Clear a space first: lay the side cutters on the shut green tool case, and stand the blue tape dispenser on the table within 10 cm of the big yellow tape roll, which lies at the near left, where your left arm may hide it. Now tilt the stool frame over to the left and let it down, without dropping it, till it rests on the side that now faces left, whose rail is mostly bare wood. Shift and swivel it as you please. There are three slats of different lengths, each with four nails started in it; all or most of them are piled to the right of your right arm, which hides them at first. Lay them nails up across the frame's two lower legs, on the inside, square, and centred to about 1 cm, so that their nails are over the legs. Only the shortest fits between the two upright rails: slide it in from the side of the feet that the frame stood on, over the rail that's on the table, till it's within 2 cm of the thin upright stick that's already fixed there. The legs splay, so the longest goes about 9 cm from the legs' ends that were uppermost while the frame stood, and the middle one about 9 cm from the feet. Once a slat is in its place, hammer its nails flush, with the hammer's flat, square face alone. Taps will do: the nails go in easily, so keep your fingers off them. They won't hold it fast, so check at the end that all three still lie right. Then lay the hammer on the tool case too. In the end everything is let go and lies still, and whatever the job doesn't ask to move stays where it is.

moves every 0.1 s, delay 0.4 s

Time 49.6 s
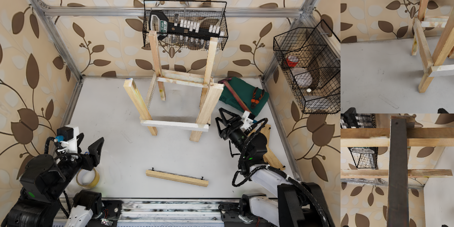C556 R549662362450494586502600509076 L435638324527529592596493474067

R491489528503503501500
R492491526503503501500
R496492518503503501500
R500492513503503501500
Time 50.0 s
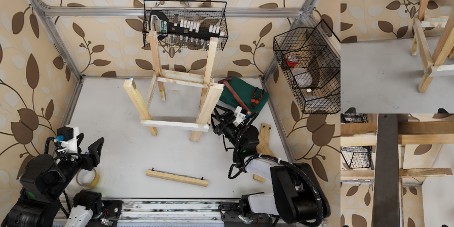C556 R543665368448496585502600506076 L435638324527529592596493474067

R503491509503503501500
R503492508503503501500
R503492508503503501500
R503492508503503501500
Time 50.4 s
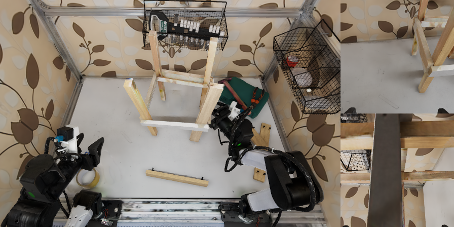C556 R539664374447496585502600506076 L435638324527529592596493474067

R502494506
R502496503
R501498501
hold
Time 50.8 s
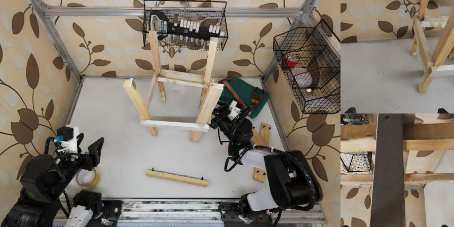C556 R539663375448495585502600507076 L435638324527529592596493474067

hold
hold
R499501500499499500460
R499501500499499500460
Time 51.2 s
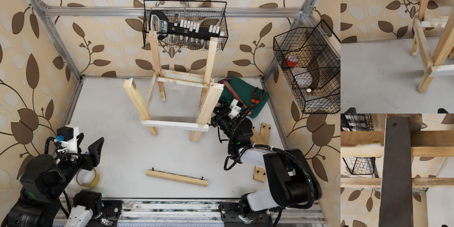C556 R540662376450493586501600509076 L435638324527529592596493474067

R499501500499499500460
R499502500499499500463
R499500499500499500473
R500499499500499500474
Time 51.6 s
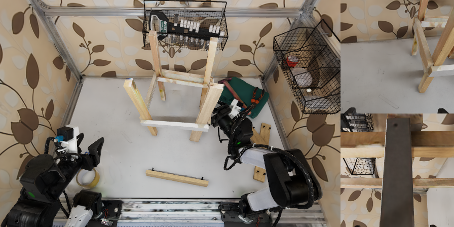C556 R540662377450493586501600509047 L435638324527529592596493474067

R500500499500499500474
R500499499500500500474
hold
hold
